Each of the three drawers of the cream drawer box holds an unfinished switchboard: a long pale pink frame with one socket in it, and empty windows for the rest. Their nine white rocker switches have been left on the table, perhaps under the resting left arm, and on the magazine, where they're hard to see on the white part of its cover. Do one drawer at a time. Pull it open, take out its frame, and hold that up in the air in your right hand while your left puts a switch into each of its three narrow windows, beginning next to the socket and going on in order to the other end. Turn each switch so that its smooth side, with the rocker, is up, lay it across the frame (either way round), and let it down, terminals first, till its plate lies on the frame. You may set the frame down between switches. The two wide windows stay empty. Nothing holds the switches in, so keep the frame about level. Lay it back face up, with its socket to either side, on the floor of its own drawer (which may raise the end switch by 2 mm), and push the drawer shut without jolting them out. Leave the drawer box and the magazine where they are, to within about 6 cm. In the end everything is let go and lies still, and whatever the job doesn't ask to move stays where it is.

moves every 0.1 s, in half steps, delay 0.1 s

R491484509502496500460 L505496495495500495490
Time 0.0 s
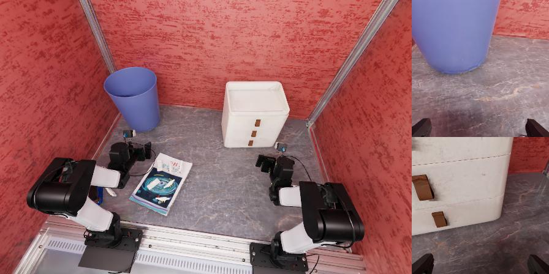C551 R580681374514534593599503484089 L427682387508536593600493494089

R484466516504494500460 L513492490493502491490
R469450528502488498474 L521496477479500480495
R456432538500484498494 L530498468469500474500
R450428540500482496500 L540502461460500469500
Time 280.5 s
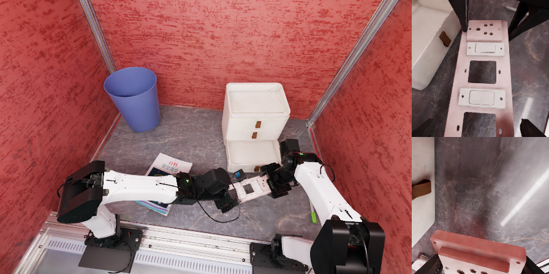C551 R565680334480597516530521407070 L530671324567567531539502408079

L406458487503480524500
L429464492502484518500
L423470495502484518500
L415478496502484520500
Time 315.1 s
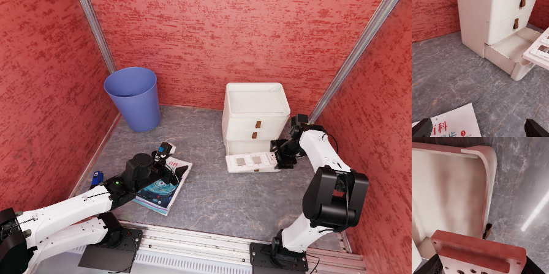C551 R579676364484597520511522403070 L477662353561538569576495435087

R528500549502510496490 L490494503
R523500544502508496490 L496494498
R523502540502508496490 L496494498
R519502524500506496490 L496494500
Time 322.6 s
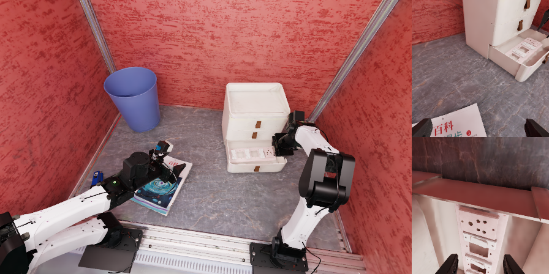C551 R585683380491594533512533406041 L475662353561538570576496436088

R491482455519456478500
R492478465525454475500
R490472469531452472500
R490470469533450470500
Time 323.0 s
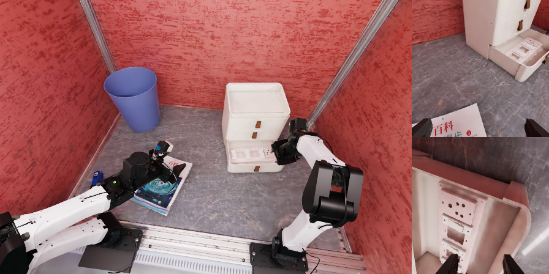C551 R583683369492593535532536413041 L475662353561538570576496436088

R488472467533450470500
R486476467530450468500
R486478469530452468500
R486478469530452466500
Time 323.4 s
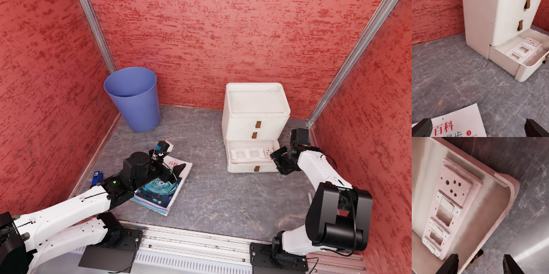C551 R581682361493589544555540427041 L475662353561538570576496436088

R486478471532456466500
R487478475532458464500
R488478487534460464500
R489482495534462464500
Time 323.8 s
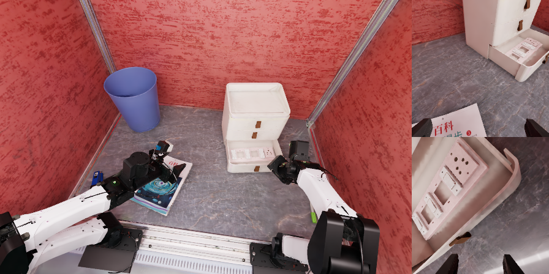C551 R577682353495585553574539445041 L475662353561538570576496436088

R489484505536464463500
R488484514538464463500
R487482524542466461500
R486480534546466460500
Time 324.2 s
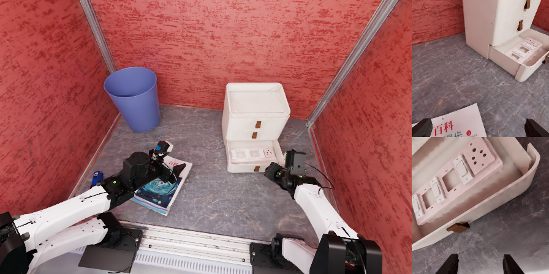C551 R574684351496578562587533464041 L475662353561538570576496436088

R482484538546468460500
R481488543546468460500
R482492538540472465500
R484496534536476467500
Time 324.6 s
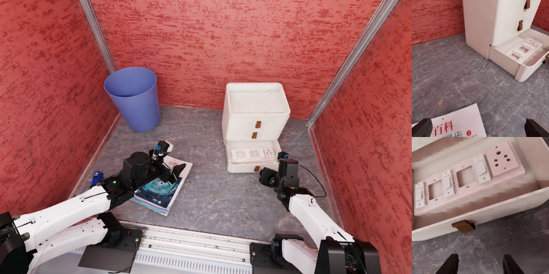C551 R570688352495570571596523484041 L475662353561538570576496436088

R488498532531482472500
R487496530529484474500
R489490529531486476500
R489486529531484476500
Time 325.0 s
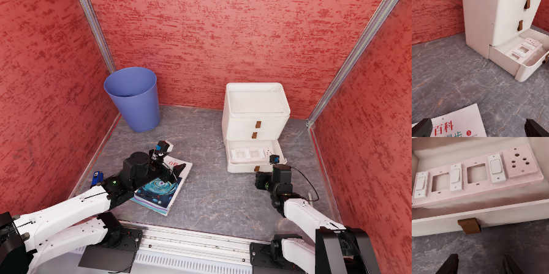C551 R567693354495565576599513495041 L475662353561538570576496436088

R493488525526488481500
R496488521520490485500
R498486516517494488500
R497490510513494490500
